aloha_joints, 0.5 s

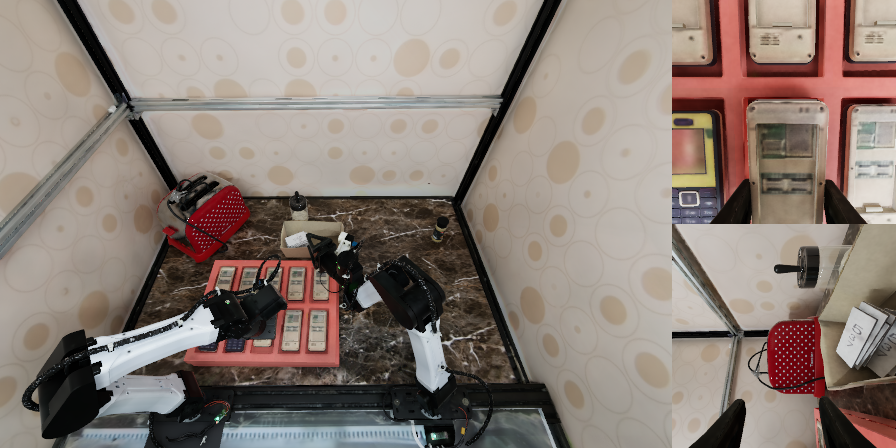R joints 36 119 49 70 -4 90, 422 14 138, 77 64 0, -1 0 -100, 56. L joints -53 73 46 -50 -14 -51, 177 136 85, 33 -4 -94, -2 -100 3, 48. Camera -129 -55 885, 64 -1 -77, -1 -100 0
[-0.918, 1.267, 0.807, -0.879, -0.240, -0.887, 0.51, 0.631, 2.079, 0.857, 1.221, -0.073, 1.572, 0.59]

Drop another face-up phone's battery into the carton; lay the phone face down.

[-0.931, 1.267, 0.803, -0.886, -0.240, -0.900, 0.40, 0.631, 2.079, 0.857, 1.221, -0.073, 1.565, 0.60]
